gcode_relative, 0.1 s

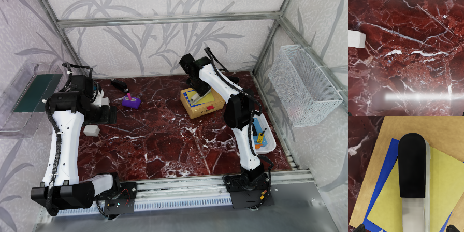R 460 -131 158, 38 -22 -90, -77 -62 -17, 69. L 222 304 268, 38 0 -92, -1 -100 -1, 93. Camera -199 32 872, 57 -2 -82, -6 -100 -2

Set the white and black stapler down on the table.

T1 G91 G1 X1.3 Y-1.1 Z-0.2 A0.1 B-0.3 C0.1 S68.0
